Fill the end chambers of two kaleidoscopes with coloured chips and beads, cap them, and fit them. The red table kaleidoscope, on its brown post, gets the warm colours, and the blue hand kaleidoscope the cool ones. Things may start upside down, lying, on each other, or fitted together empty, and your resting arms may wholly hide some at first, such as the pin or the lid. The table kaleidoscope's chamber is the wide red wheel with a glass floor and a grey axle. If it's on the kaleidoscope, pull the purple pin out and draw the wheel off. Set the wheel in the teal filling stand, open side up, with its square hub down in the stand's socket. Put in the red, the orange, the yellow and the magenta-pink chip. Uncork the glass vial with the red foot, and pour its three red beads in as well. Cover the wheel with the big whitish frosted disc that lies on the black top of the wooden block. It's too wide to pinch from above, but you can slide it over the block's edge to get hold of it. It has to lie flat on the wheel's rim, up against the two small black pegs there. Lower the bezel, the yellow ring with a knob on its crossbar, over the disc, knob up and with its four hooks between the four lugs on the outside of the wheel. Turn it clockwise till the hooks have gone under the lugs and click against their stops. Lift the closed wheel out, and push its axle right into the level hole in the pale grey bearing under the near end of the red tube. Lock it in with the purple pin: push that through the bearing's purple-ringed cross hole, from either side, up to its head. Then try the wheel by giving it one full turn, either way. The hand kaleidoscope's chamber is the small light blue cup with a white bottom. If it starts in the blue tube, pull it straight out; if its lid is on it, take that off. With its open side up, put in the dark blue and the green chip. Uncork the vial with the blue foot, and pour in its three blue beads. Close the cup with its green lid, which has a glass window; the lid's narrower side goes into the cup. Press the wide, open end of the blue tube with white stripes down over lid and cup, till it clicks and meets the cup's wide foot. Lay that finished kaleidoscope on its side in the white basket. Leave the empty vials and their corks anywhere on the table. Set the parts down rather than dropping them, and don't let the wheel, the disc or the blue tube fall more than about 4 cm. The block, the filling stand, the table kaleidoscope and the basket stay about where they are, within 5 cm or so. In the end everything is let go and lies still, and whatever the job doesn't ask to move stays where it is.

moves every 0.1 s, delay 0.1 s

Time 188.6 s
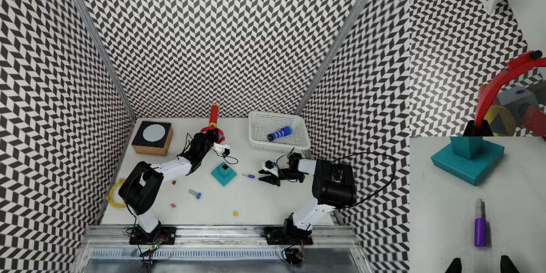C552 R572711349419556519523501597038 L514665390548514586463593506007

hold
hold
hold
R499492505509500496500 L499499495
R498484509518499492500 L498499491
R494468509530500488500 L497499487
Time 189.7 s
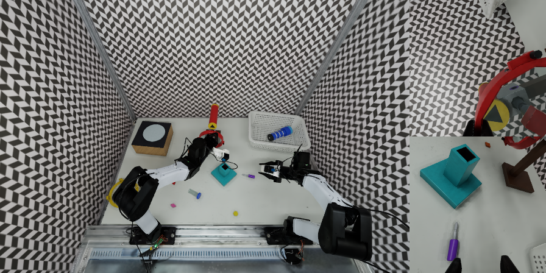C552 R567689349427551546516448584038 L513665383549515586462592506007

R496473509525505489500 L488506480493490499493
R497479509520505491500 L487490479493486494493
R500488509514505493500 L491464484493479482493
R501493509510504495500 L494451490491473474493
R503498508506504497500 L495453498488470470493
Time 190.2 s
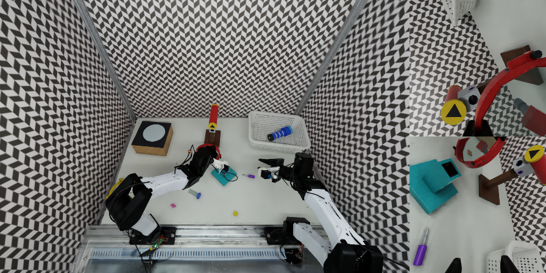C552 R564678349432543560509424565038 L509676370536536586460589479007

R502501508504504498500 L496453502487468469493
R502501507504504498500 L494458501487468470493
R502502507503503498500 L494465499486469471493
R502501507503503499500 L495473498485470472493
R502501507503503499500 L496481498484471474493
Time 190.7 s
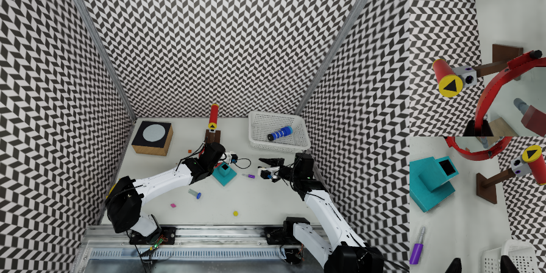C552 R564677349433543561508423563038 L509667367517548586497588452007

R501501506502503499500 L497487497483471475493
R501501504 L498488495483471474493
R501500503 L499489495482470472493
R501500502 L500490495480469470493
L504494495478467468493
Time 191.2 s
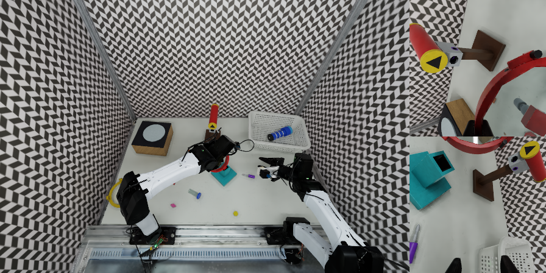C552 R564678351435542564509422561038 L509666363503566575536569437007

L507498494477466466493
L508505495476465465493
L509510495475464464493
L508517497476464465493
L508521500477464466493
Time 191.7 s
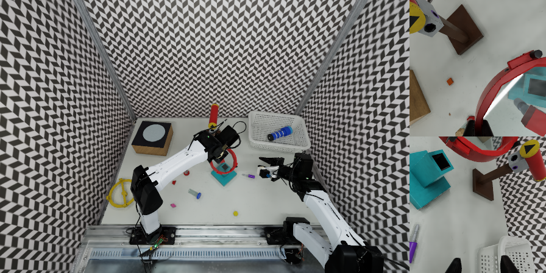C552 R564678351436542564509422561038 L510671358503586551579530446007

L508519502483471472493
L509518504489478479493
L510514504495487486493
L512506507499493489493
L513497511503496491493
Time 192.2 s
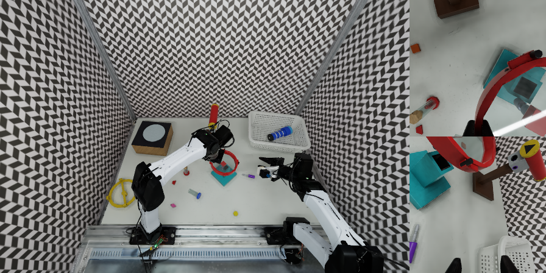C552 R564678351436542564509422561038 L508680355506593536594507466007

L513492514504498491493
L513490515505498492493
L513490515505498492493
L513490515505499492493
L513490515505499492493
L513490514505499492493
L513490514506499493493
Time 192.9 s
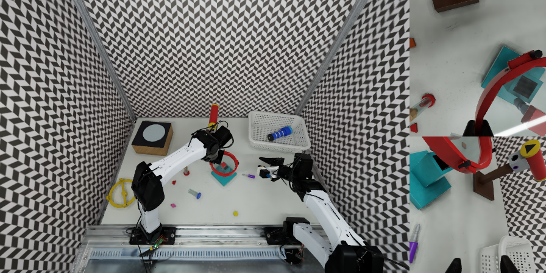C552 R564678351436543564509422562038 L508681355506594534595505468007

L513490514506499493493
L513490513506499494493
L513490513506499494493
L511492512506499495493
L502499503
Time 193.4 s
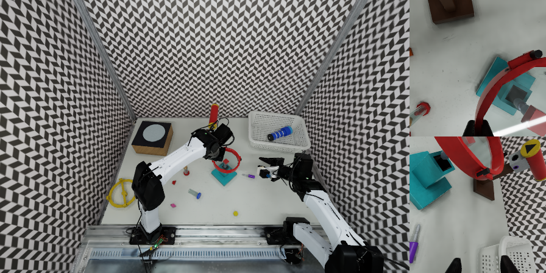C552 R564678351436543563509422562038 L513678359513591540595500469007

L491507492497501505493
L488510489495501507493
L488510489495501507493
L489509489495501506493
L491508492496501505493
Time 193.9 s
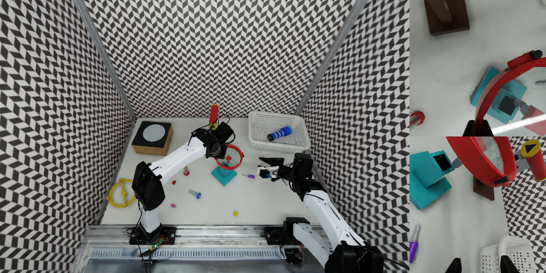C552 R564678351436543563509422562038 L514677360515590542595498470007

L493506494497501504493
L496504496498501503493
L498502499
hold
hold
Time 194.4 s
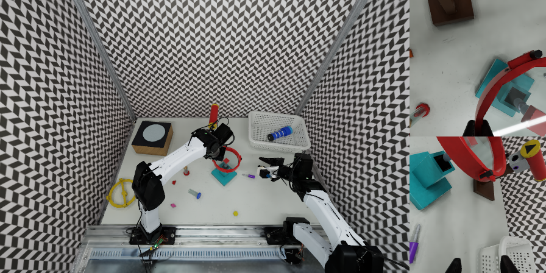C552 R564678351435543563509422562038 L512678358511592538595501469007

hold
hold
L503504503501500498493
L504508505501499497493
L504513505501499497493
L504514505501499497493
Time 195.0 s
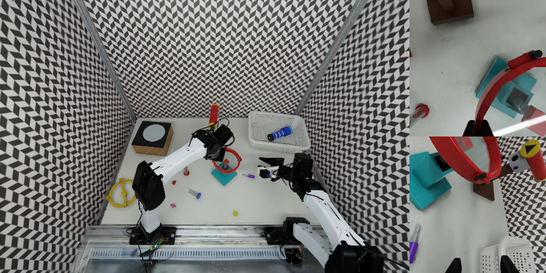C552 R564678351435543563509422562038 L512681358511592538595502469007

L504516504501500497493
L504516503501500497493
L503514503501500497493
L503511502501500497493
L503507502
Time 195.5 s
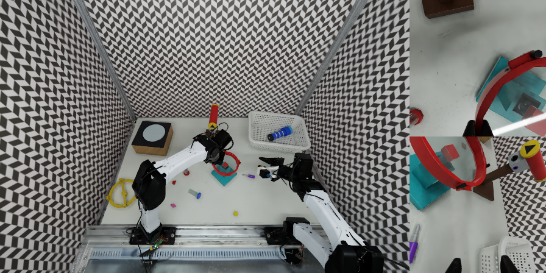C552 R564678351435543563509422562038 L511689358510592538595502469007

L502504501
L502500502
L502498502
L502496502
L503496501
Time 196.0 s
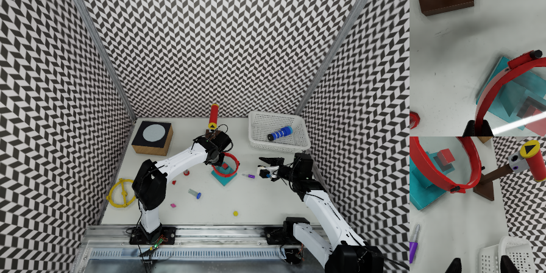C552 R564678351435543563509422562038 L511691358510592538595502469007

L503496501
L502496501
L502496500
L501496500
L501496499
L500496500
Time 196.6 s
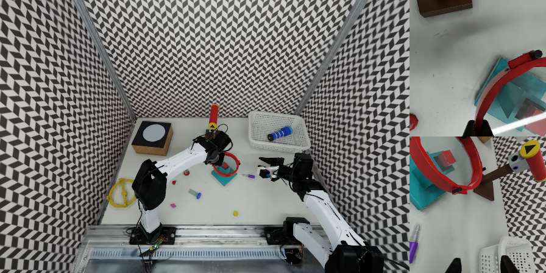C552 R564678351435543563509422562038 L512691359512592538595500469007

L500496500
L500496500
L500496500
L500496500
L500497500
L500498500
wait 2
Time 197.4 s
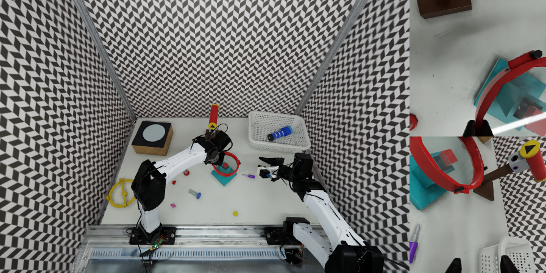C552 R564678351435543563509422562038 L512690359513592538595500469007

hold
L501502499
L501505499
L501507499
L501509499
L501509500
L502509501
L502509501
L502510501
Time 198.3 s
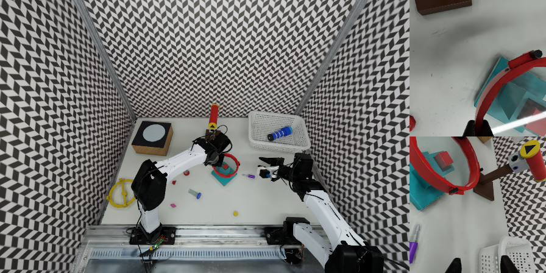C552 R564678351435543563509422562038 L512693358512592538595500469007

L502511501
L502511501
L501509500
L501508499
L501506499
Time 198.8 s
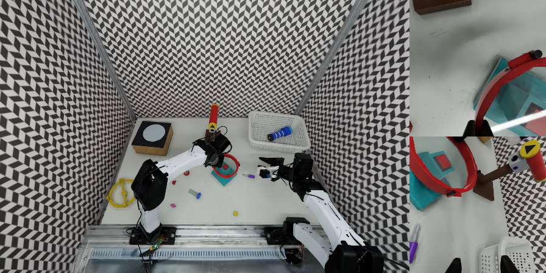C552 R564678351435543563509422562038 L512695359513591539595500469007

L501506499
L501506499
L501505500
L501504500
L501504500
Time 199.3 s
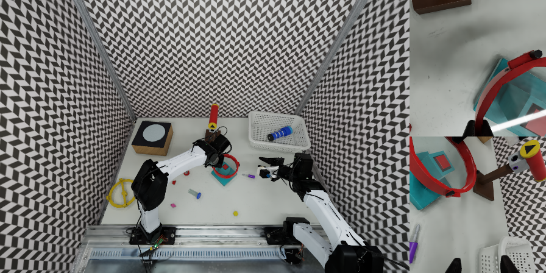C552 R564678351435543563509422562038 L512696359513591539595500469007

L500504500
L500504500
L500504500
L500504500
L500504500
L500503500
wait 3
L500500500500500501521
L500500500500500501521
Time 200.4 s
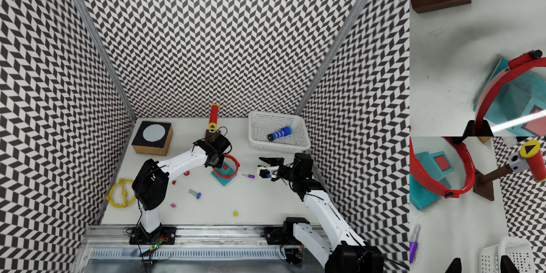C552 R564678351435542563509422562038 L512696359513591539595500469010

L500500500500500501518
hold
hold
hold
hold
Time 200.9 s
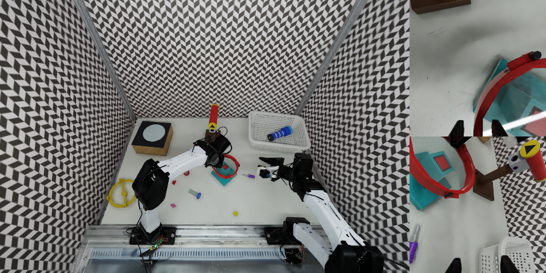C552 R564678351435542563509422562038 L512697359513591539595500469028

L495493493498500502500
L492487486497500503500
L484474491497498502500
L479462497499497500500
L465458518501493498507
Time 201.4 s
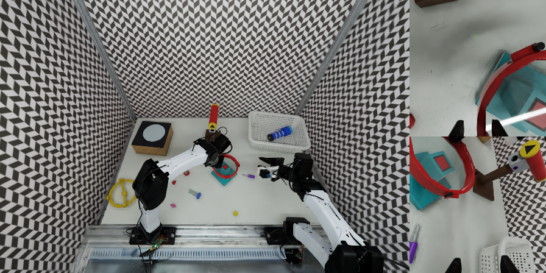C552 R564678351435542563509422562038 L510693357509593536595502470028

L451459535502490497507
L443473549503488496509
L444485552504489497506
L454512542502493498505
L463532537501495499500
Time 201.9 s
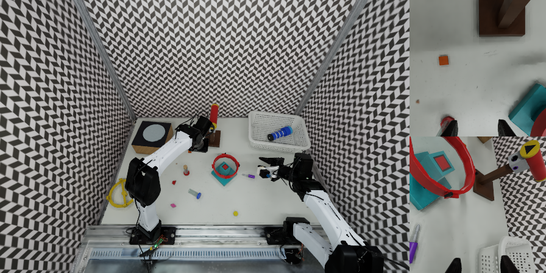C552 R564678351435542563509422562038 L489684376505591541600499491040

L472549528499497500500
L475559521497498501500
L481550515
L486538514500500500500
L492524510
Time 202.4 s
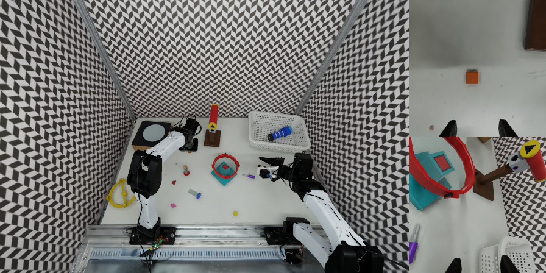C552 R564678351435542563509422562038 L477703384500593537600500498041

L495517508
L498512502
L498509500
L499508498
L499508497
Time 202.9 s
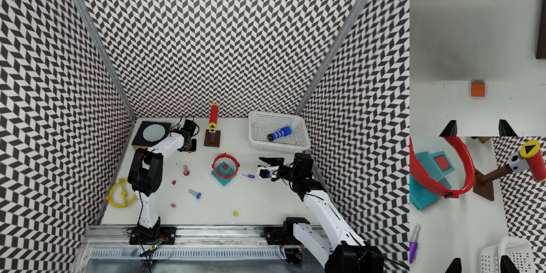C552 R564678351435542563509422562038 L476705387501592540600500498041

L499508496
L498508496
L498507497
L499503499
hold
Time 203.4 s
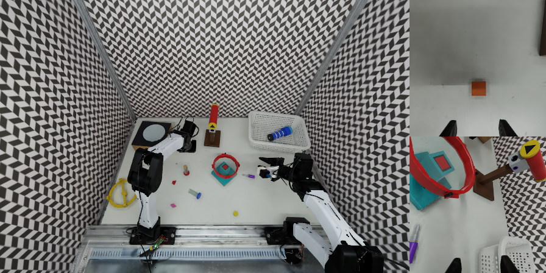C552 R564678351435542563509422562038 L476707386502592539600500496041

hold
hold
L501506504500499500500
L502511509501498500500
L503519512500497500500
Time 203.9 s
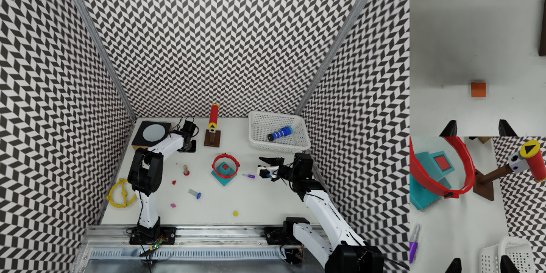C552 R564678351435542563509422562038 L476708387502592539600500496041

L503523514500496500500
L502520515501497500500
L501514516503497499500
L500506515504497499500
L500501514504498499500
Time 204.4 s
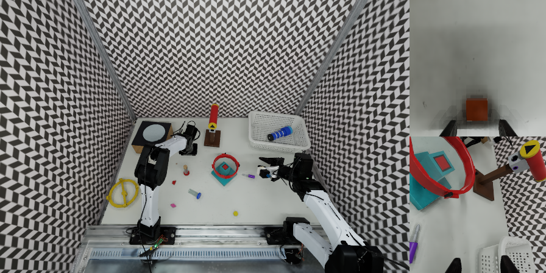C552 R564678351435542563509422562038 L476719389500594535600501497041

L501501510503498499500
L500502507
L500501505
L500501504
L499501502
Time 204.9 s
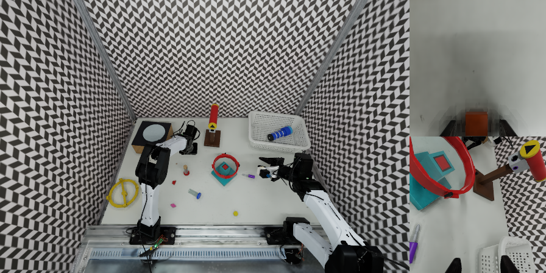C552 R564678351435542563509422562038 L477720391501592538600500497041

hold
hold
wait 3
L499501501500499501460
L499501500500499501460
L500501500499500500479
